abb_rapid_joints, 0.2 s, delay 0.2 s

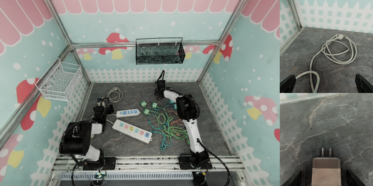R joints 20 142 109 -24 20 27, 581 -161 22, 61 -16 -78, -24 -97 1, 70. L joints -2 88 21 47 -9 -5, 391 324 111, 93 14 -33, 16 -99 3, 93. Camera -125 43 879, 64 0 -77, -1 -100 -1
T_ROB_R: MoveAbsJ [19.7,141.8,109.2,-23.5,20.0,27.1], vmax, fine, tool0;
T_ROB_R: g_MoveTo 70.0;
T_ROB_L: MoveAbsJ [-1.5,87.8,21.3,47.3,-9.0,-4.7], vmax, fine, tool0;
T_ROB_L: g_MoveTo 92.8;

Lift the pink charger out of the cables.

T_ROB_R: g_MoveTo 27.9;
